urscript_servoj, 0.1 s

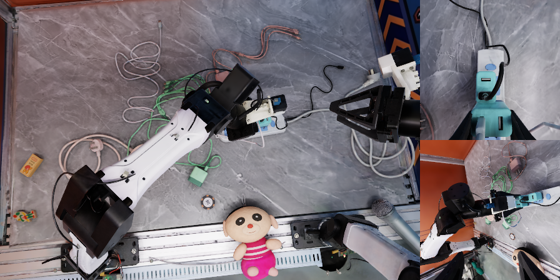R joints -20 79 85 -91 -55 1, 254 -246 302, 33 76 -57, -13 -56 -82, 60. L joints -48 123 99 -39 21 32, 302 -122 95, 3 -56 -83, -100 -9 2, 40. Camera 139 5 768, 18 -2 -98, -9 -100 0
servoj([-0.3409, 1.3793, 1.4817, -1.5865, -0.9679, 0.0241]) # right
rq_move(93) # right
servoj([-0.8418, 2.1531, 1.7345, -0.6734, 0.3676, 0.5507]) # left
rq_move(148) # left

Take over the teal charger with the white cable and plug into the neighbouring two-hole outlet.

rq_move(92) # right
servoj([-0.8431, 2.1901, 1.7296, -0.6689, 0.3692, 0.5486]) # left
rq_move(255) # left
